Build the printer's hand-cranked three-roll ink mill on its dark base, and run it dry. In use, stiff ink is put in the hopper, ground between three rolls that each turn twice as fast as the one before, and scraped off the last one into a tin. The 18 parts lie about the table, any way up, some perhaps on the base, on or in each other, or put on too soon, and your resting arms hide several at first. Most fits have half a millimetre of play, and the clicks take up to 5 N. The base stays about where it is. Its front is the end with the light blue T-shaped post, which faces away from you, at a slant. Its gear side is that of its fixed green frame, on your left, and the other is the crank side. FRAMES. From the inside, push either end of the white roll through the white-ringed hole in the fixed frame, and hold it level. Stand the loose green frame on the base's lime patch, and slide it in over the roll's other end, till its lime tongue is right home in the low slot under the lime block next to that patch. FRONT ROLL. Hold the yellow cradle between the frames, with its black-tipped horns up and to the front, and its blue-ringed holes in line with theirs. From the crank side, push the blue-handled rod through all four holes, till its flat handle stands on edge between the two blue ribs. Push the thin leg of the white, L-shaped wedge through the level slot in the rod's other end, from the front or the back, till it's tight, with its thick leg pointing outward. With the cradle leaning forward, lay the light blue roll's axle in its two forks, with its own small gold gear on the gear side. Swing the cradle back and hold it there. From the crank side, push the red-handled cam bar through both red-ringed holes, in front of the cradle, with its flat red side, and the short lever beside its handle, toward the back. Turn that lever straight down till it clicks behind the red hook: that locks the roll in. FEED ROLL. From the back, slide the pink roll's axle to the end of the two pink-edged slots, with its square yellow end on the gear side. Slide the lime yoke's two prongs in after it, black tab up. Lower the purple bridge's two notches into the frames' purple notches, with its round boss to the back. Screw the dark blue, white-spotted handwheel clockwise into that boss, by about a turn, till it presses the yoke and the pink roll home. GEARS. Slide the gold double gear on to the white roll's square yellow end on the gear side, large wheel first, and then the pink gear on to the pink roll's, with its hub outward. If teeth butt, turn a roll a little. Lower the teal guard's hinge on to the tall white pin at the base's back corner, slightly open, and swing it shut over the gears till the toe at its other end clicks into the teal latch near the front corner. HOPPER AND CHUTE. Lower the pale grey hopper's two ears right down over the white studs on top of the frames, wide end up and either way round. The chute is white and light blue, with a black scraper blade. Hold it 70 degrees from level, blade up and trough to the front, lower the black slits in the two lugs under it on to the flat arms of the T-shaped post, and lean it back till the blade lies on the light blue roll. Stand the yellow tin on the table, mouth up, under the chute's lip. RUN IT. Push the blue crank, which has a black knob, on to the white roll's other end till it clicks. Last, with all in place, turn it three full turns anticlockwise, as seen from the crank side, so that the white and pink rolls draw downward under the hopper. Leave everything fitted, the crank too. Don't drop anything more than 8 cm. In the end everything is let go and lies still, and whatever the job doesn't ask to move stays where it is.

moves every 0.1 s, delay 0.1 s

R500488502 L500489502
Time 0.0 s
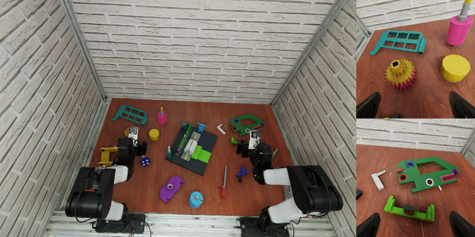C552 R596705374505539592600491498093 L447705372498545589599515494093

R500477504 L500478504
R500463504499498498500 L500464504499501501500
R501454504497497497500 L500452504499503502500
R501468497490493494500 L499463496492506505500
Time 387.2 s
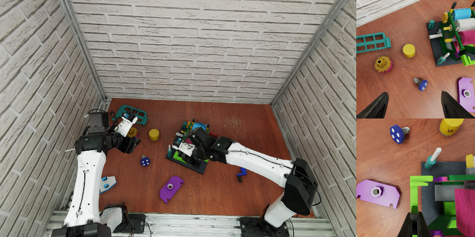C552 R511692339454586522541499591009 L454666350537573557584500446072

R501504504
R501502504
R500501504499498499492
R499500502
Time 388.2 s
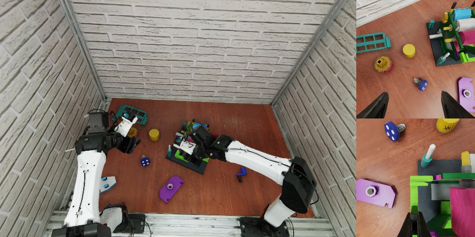C552 R512694342455587522541499591009 L454666350537573557584500446072

hold
hold
hold
hold
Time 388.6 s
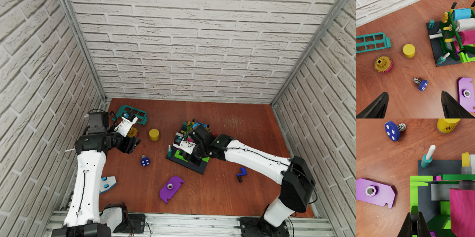C552 R512694342455587521540499592009 L454666350537573557584500446072

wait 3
R501500502
R502499504
R503500507
R503500509
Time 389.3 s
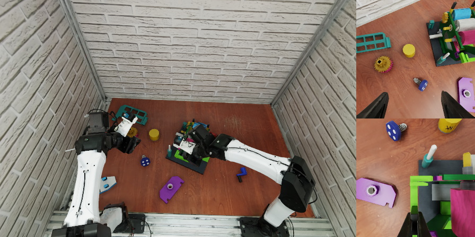C552 R512693342455587520540500592009 L454666350537573557584500446072

R503500510
R504500509
R504500509
R504500509
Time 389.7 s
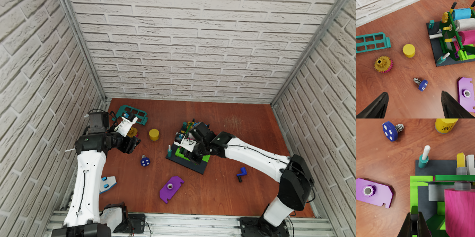C552 R513693344455587520540500592009 L454666350537573557584500446072

R503500507
R502500504
R501500502
R501500502
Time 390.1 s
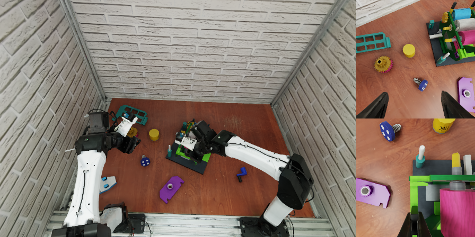C552 R513693346455587520540500592009 L454666350537573557584500446072

R501500502
R501500502
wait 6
R503500507
R505500511
R505500512
R505500510
R503500507
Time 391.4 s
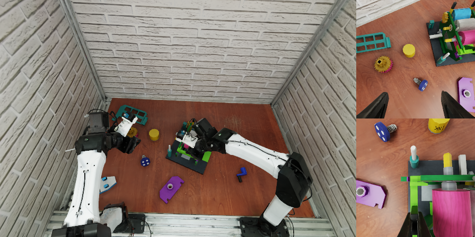C552 R515693349455587520540500591009 L454666350537573557584500446072

R503500507
R504500507
R504500507
R504500508
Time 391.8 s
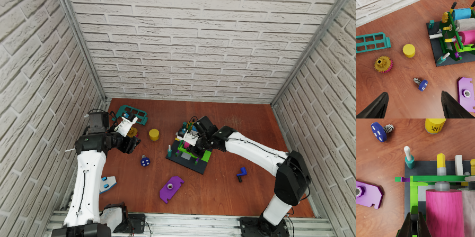C552 R516693352455587520540500592009 L454666350537573557584500446072

R503500506
R502500503
hold
hold
